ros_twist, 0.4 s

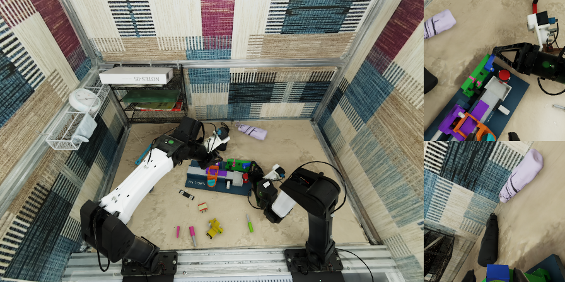R 369 -131 93, 100 3 -9, -7 -45 -89, 32. L 308 44 260, 28 -67 -69, -91 -40 2, 24. Camera -109 69 863, 63 0 -78, -2 -100 -1

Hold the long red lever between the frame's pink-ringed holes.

right_twist: {linear: {x: -0.076, y: -0.027, z: 0.037}, angular: {x: 0.04, y: -0.04, z: 0.00}}
right_gripper: {position: 0.032}
left_twist: {linear: {x: 0.000, y: 0.000, z: 0.000}, angular: {x: 0.00, y: 0.00, z: 0.00}}
left_gripper: {position: 0.024}
